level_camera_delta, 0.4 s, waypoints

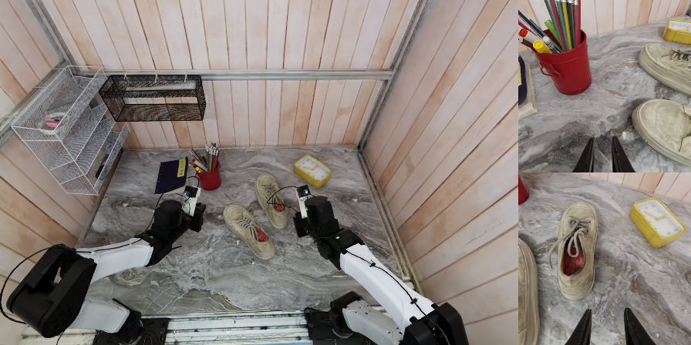R 148 728 438, -14 63 76, 95 -12 27, 32. L -201 762 485, 35 44 83, 92 1 -39, 18. Camera 869, 0 76 64, 100 0 0

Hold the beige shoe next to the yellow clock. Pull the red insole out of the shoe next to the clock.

R456504474472487492486 L565516490486523507491
